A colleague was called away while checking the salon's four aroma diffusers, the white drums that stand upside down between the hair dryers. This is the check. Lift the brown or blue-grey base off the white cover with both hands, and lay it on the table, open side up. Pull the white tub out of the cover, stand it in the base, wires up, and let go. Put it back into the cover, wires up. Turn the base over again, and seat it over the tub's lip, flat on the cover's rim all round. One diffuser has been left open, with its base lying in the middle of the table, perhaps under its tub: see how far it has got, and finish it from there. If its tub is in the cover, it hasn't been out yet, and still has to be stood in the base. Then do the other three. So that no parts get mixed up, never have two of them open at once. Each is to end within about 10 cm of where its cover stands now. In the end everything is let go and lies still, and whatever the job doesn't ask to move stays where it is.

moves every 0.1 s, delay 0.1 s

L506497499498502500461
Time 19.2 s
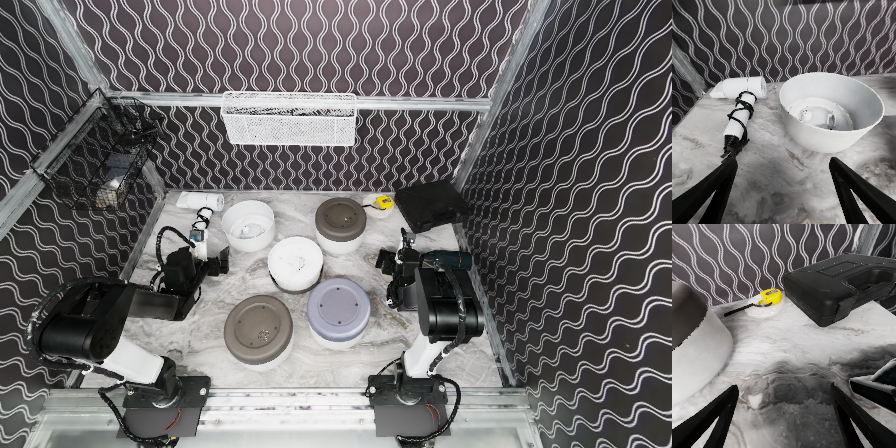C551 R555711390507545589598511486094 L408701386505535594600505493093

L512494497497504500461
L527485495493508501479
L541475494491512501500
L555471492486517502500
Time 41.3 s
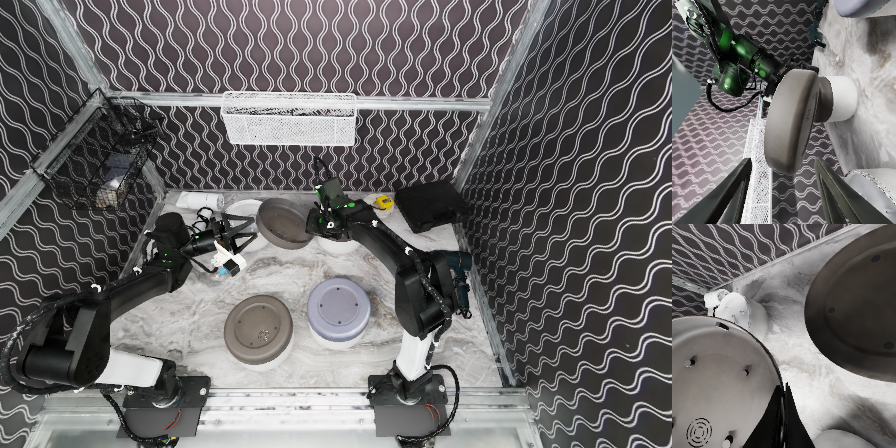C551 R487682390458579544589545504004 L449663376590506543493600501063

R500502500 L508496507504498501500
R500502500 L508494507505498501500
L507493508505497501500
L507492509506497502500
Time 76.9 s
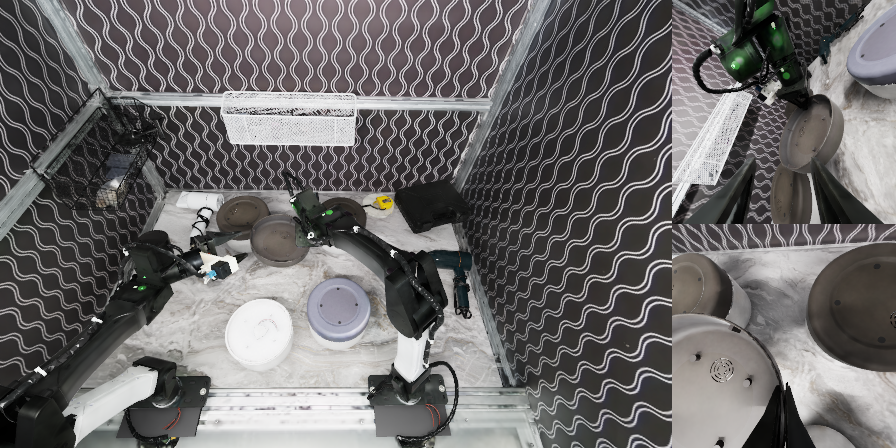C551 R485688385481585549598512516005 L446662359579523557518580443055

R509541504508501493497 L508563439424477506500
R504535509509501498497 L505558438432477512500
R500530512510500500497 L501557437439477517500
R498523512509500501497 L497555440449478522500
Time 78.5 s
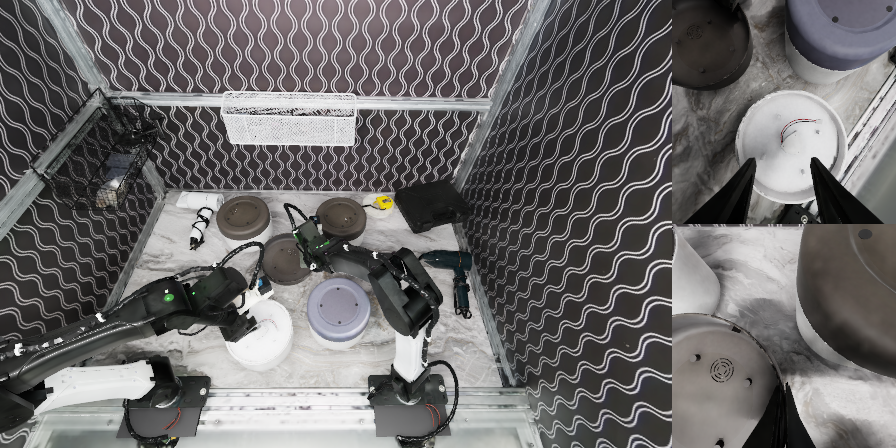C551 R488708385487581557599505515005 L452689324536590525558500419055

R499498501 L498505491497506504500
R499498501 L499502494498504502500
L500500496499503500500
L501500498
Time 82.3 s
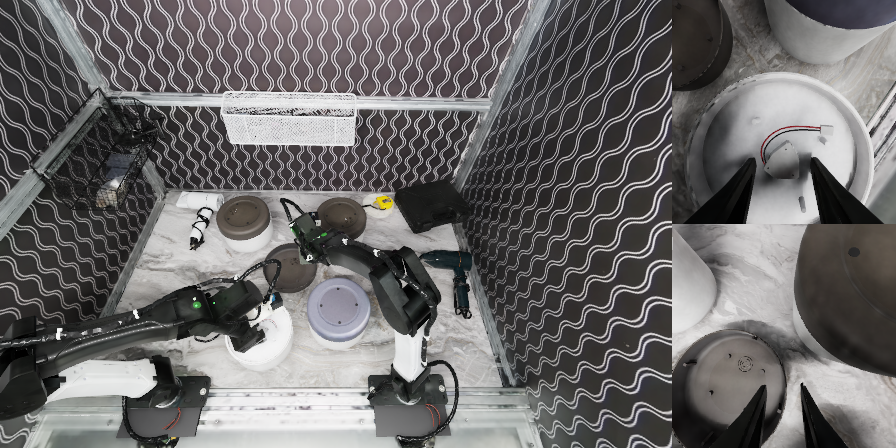C551 R488705385492584553599500515035 L454703321531593518553499415055

R503489496
R503488496
R503488496
R502490497
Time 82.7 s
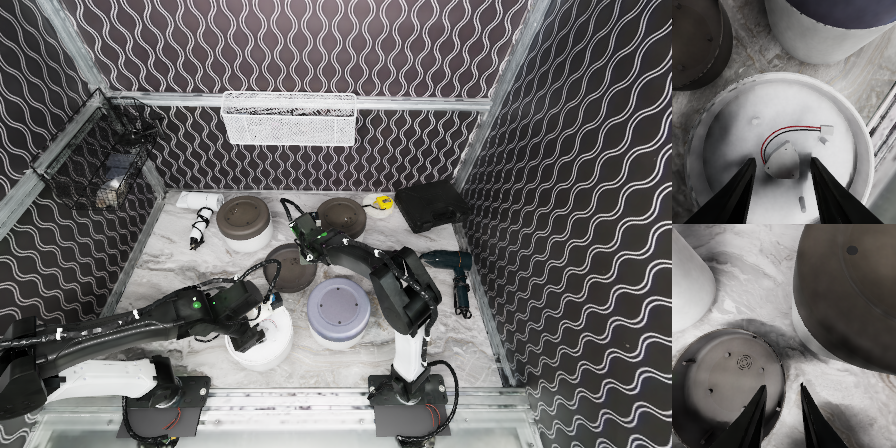C551 R489704384492585553599500515035 L454703321531593518553499415055

R501494499
hold
R501502498
R500502499
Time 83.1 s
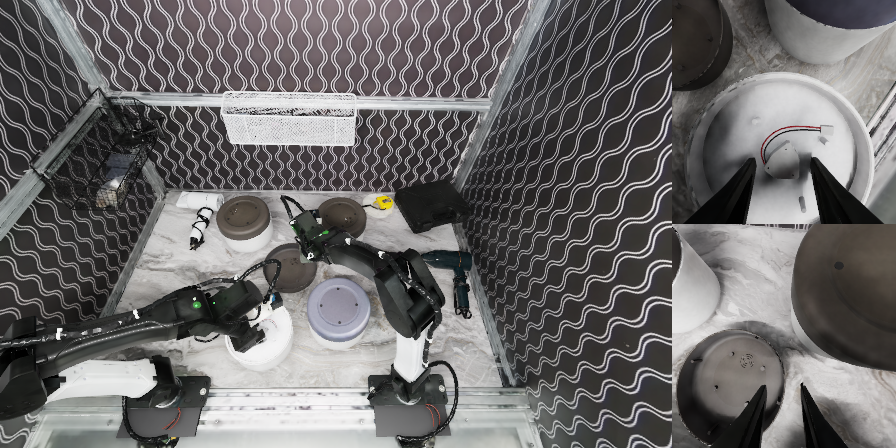C551 R489701384492584553599500515035 L454703321531593518553499415055

hold
hold
hold
hold
R508498499 L500500500500500500467
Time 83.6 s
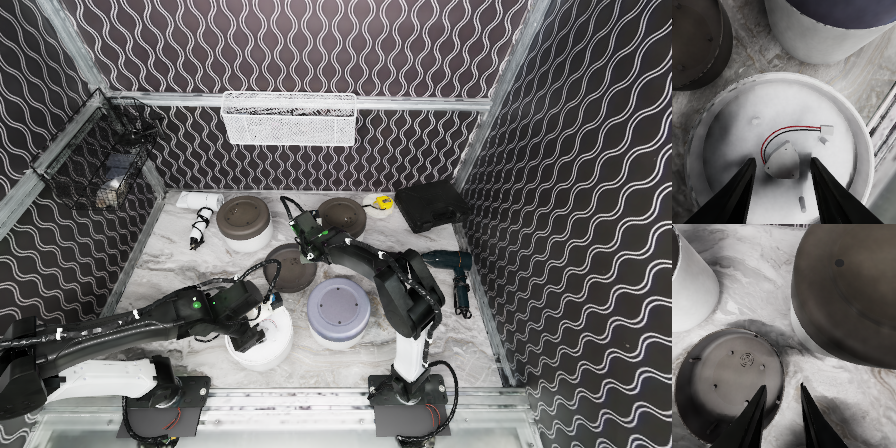C551 R489701383492584553599500515035 L454703321531593518553499415055

R516494498500499500500 L500500500500500500467
R535485495499498500500 L500500500500500500482
R552479492497497500500 L500500499500500500489
R569474489496497499500 L500492500500500500488
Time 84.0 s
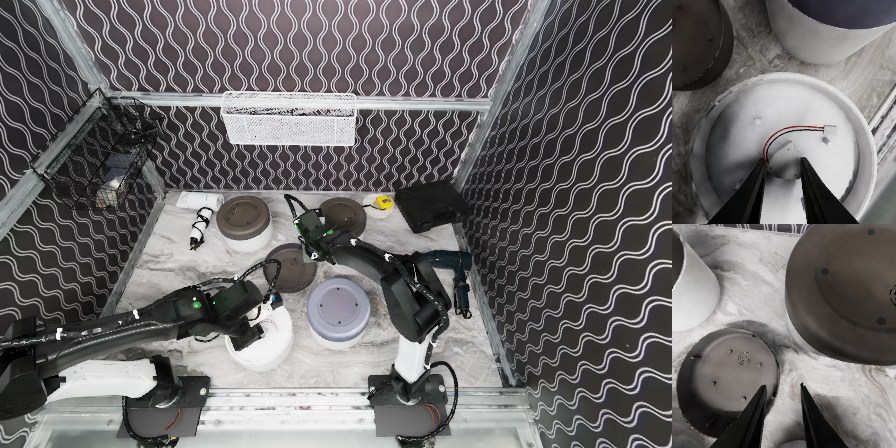C551 R494698383492584554599500516035 L454703321531593519553499415034

R574473486495496499500 L500485500500500500488
R572477481494495499500 L500468500
R569481479493495499500 L501452500
R558488479493495499500 L503439501
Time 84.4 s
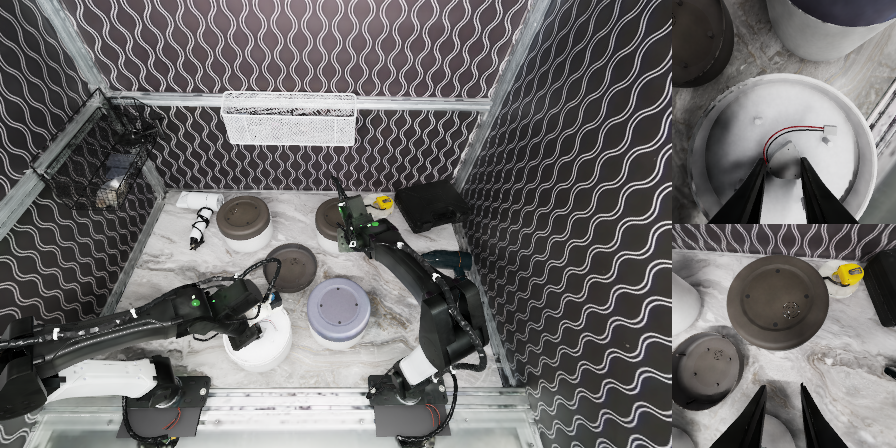C551 R519684383493582556599500512035 L454699321529594518553499415034

R548493480493495499500 L501436500
R527500484493494500500 L497446498
R512504488494494501500 L495456497
R501505492496494502500 L494475498
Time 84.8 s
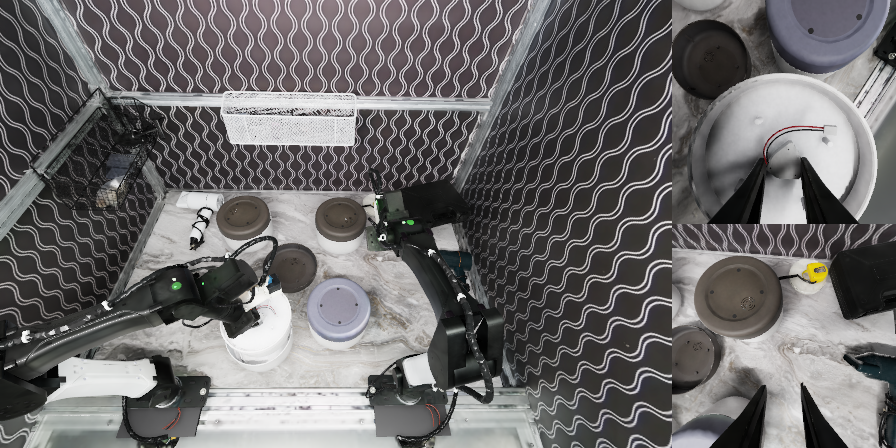C551 R535679379496584554599498512035 L456681322533592520553499415034

R498503496498496502500 L496487500499499502490
R499502497499497502500 L500494512499496501490
R499501498499498502500 L506493524501493499490
R499501498499498503500 L514491541503490496490
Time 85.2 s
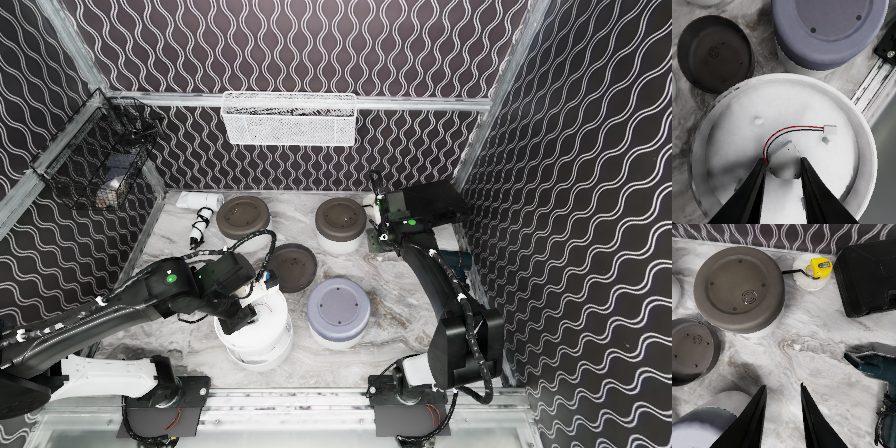C551 R535679378494585552599498515035 L454679325527594518557499418034

R499502498499499503500 L519489551504488494490
R500501498 L525487564506487492490
R499501498 L528486571507488491490
R500502499 L530485574508489491490
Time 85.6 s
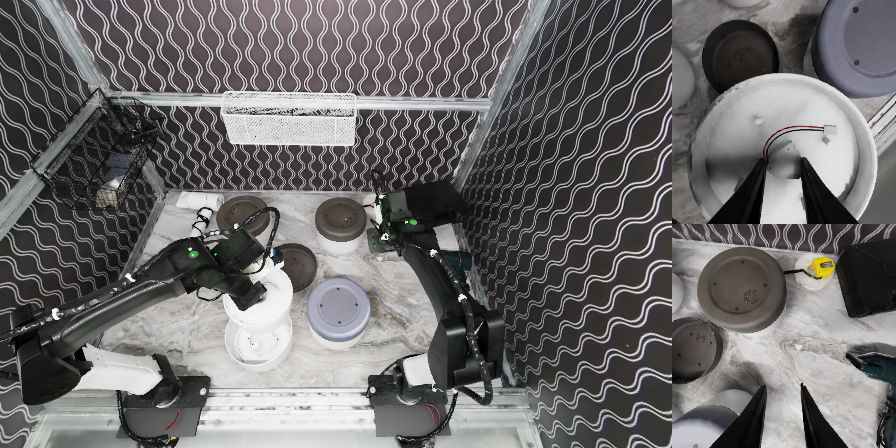C551 R535679378492585552599500516035 L457680339525594522567500426034

R500503499 L530485575509490491490
R501503499 L529485571509492492490
R500503499 L527485568509493492490
R501503499 L523488558508495493490
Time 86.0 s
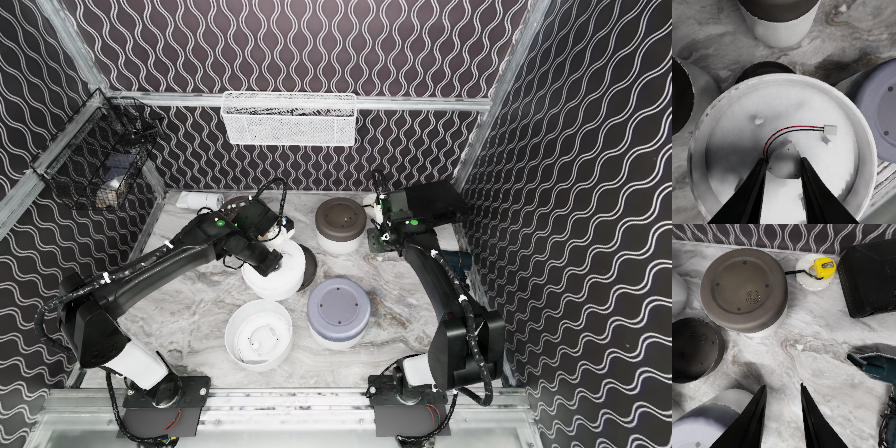C551 R535679378491585552599500516035 L463680361525592529576500435034

R501503499 L520490550507496493490
R500502500 L515499534506498494490
L513507523505499495490
L511515514505501496490
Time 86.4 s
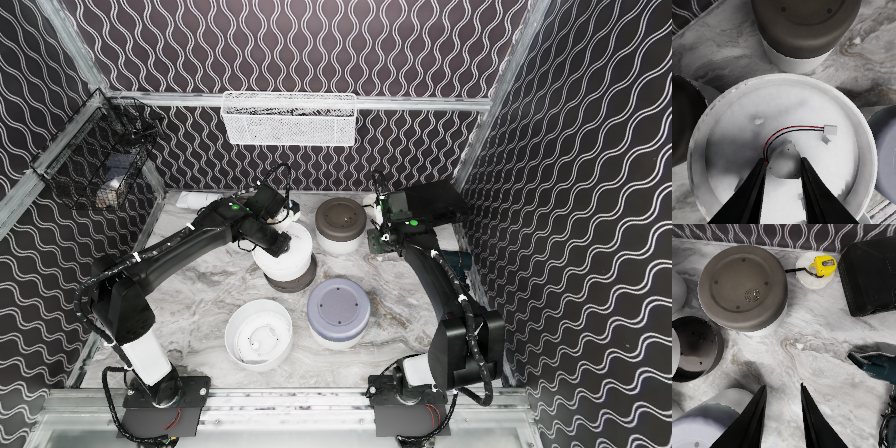C551 R535680377491585551599500516035 L467681374526591533580500440034

L509523509504501496490
L508525507503501497490
L509519508504501496490
L511506511505501496490
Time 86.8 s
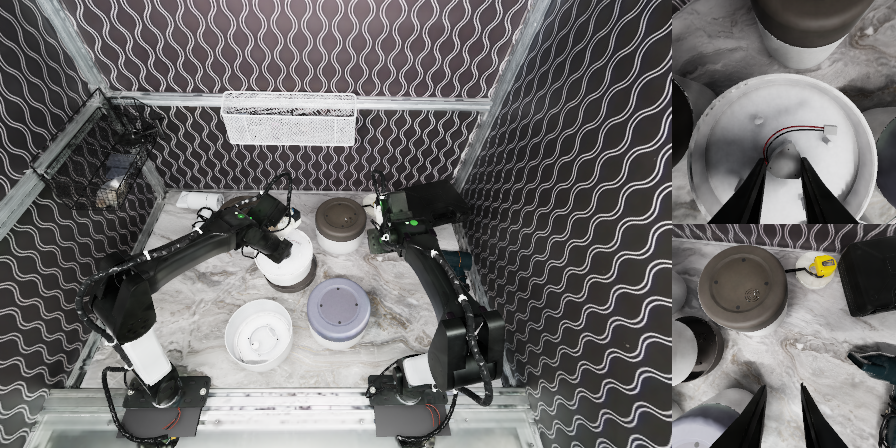C551 R535680377491585551599500516035 L466690374525591533580500440034

L511500510505501496490
L510496509504501496490
L508496507503501497490
L507497506502501497490
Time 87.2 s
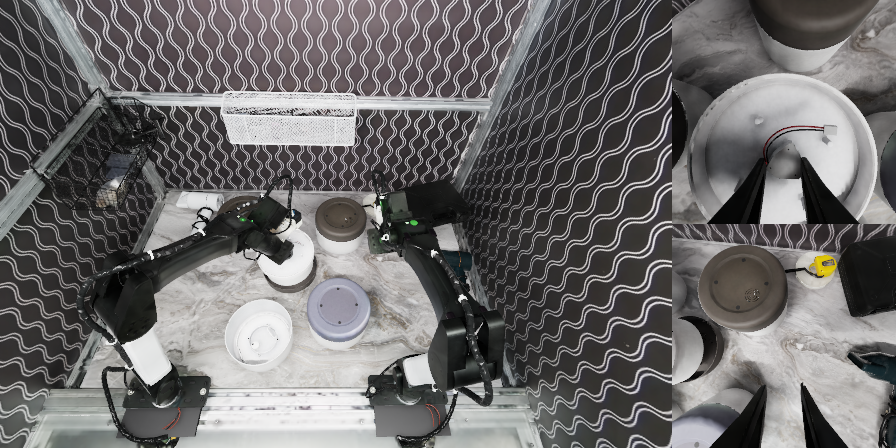C551 R535680377491585551599500516035 L467692376527590535580500440034

L507497505502501497490
L506497505502501498490
L505497503
L503498502
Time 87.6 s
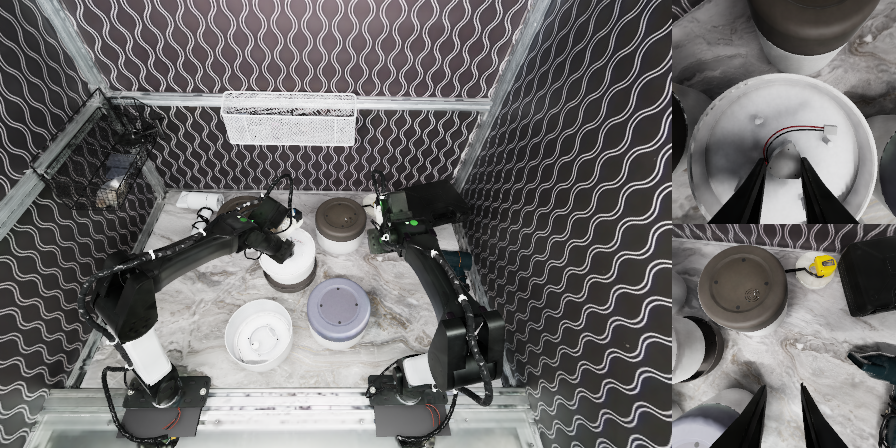C551 R535680377491585551599500516035 L468692377528589536580499440034

L503497501
L502497501
L502498500
L502497500
L501498501
L501497501
L500498501
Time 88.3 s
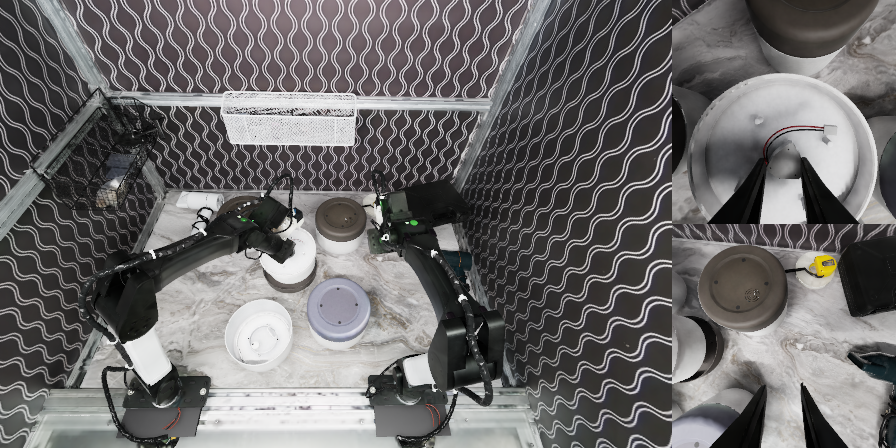C551 R535680377491585551599500516035 L469692377528589536579499439034

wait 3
L499501500500498500490
L498502501500497500490
L497508502498495501490
L496514503497493502490
L496521502496494503490
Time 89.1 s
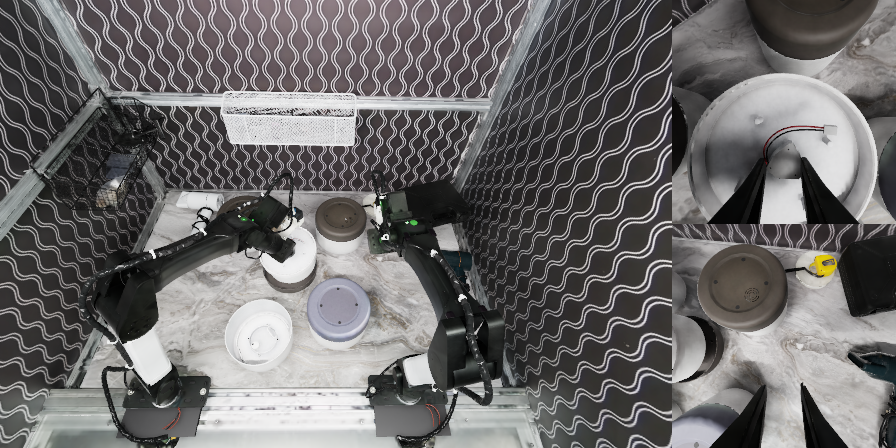C551 R535680377491586551599500516035 L469693377528589536580499440034

L496525501495495504490
L496525501495496504490
L496526500495497505490
L497521500496497504490
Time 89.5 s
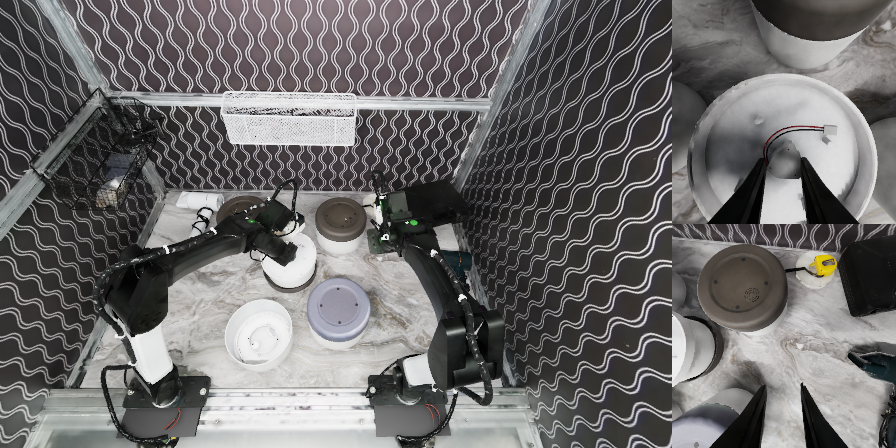C551 R535680377491586551599500516035 L469699377524592532581499441034

L497516500497497503490
L497508501499497502490
L497503501500497501490
L497502501500497501520
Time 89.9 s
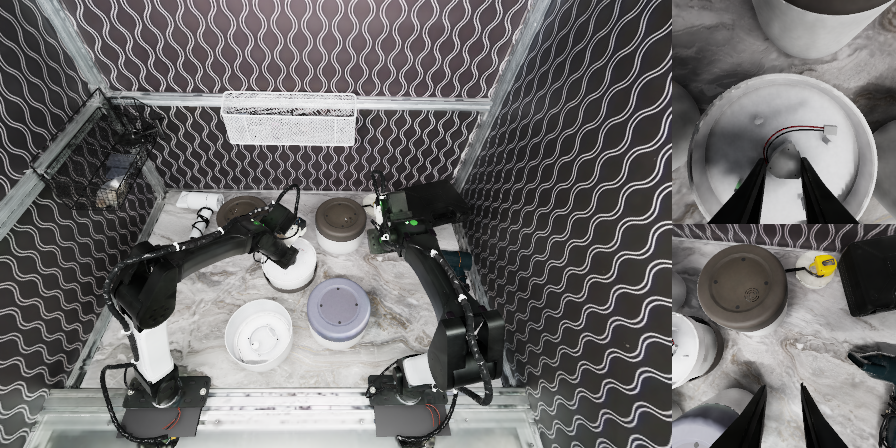C551 R535680377491586551599500516035 L469704377522593529581499442034

L497502501500497501520
L496502500500497501515
L496503500499497502500
L496498499500498501500
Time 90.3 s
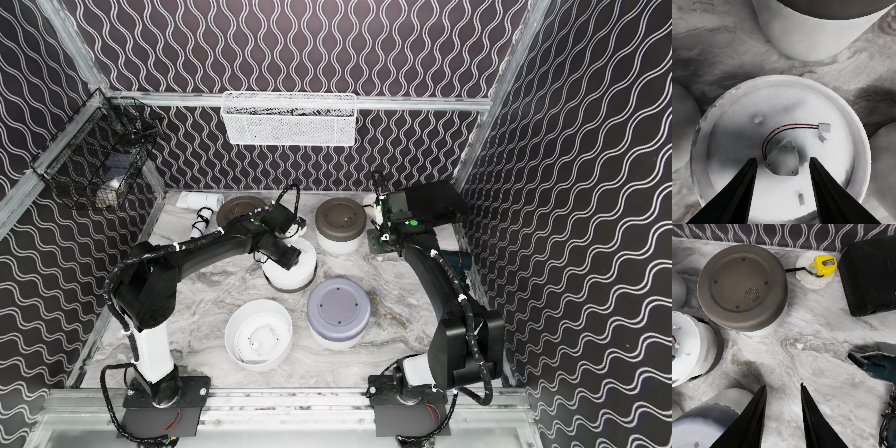C551 R535680377491586551599500516035 L469703378522593530582499442053

L497492499501498500500
L497484499503499498500
L498475499504499497500
L498472499505500496500
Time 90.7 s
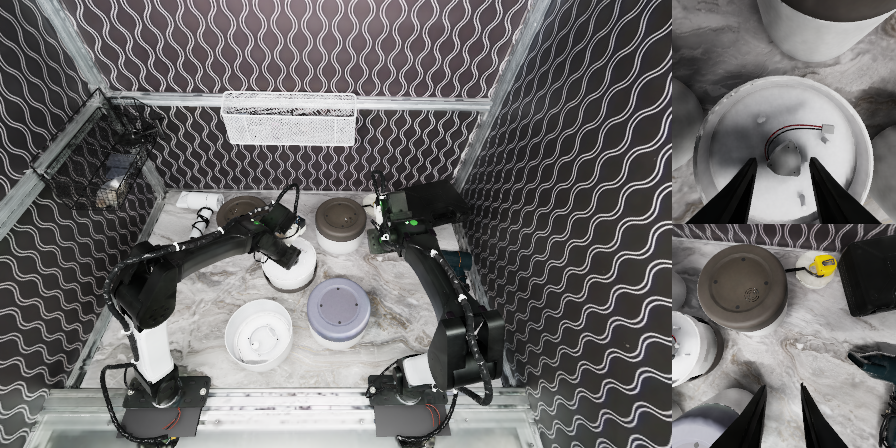C551 R535680377491586551599500516035 L468703378521593531582500443053

L499472498505500496500
L499477498504500497500
L499484497502500498500
L498488498
